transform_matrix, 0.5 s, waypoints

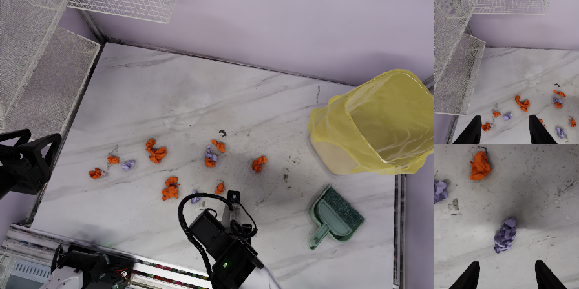R 183 -42 78, 18 1 -98, 12 -99 1, 60. L 279 321 389, 80 5 -59, 6 -100 -1, 46. Camera 234 1 770, 25 6 -97, 22 -98 0
right matrix: 0.976 0.122 0.183 0.183 0.122 -0.992 0.012 -0.042 0.183 0.011 -0.983 0.078; gripper: 0.060
left matrix: 0.594 0.056 0.803 0.279 0.027 -0.998 0.050 0.321 0.804 -0.008 -0.594 0.389; gripper: 0.046

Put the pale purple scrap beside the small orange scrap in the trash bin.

right matrix: 0.973 0.114 0.200 0.191 0.115 -0.993 0.005 -0.039 0.199 0.018 -0.980 0.021; gripper: 0.061
left matrix: 0.593 0.056 0.803 0.279 0.028 -0.998 0.049 0.321 0.805 -0.007 -0.594 0.389; gripper: 0.047
